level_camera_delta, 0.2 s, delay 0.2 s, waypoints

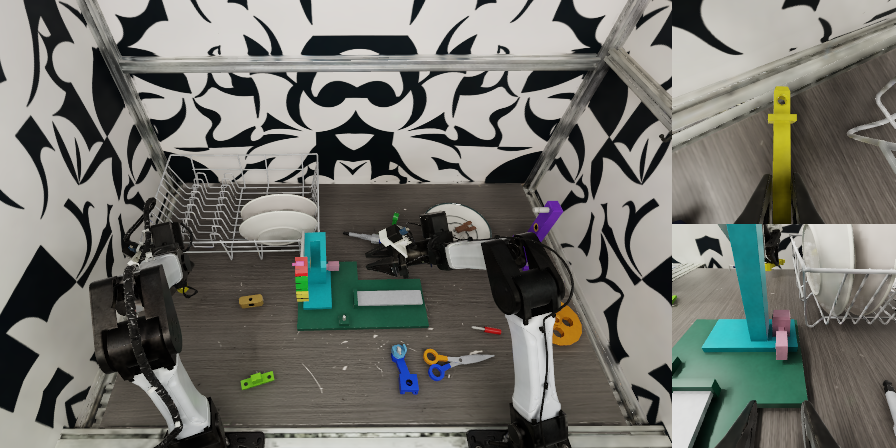R 100 826 545, -96 26 -2, -2 0 100, 31. L -419 847 501, -46 82 34, 44 -12 89, 13. Camera 887, 1 78 63, 100 -1 0

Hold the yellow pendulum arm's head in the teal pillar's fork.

R500499500500501500501 L551484475502490502488
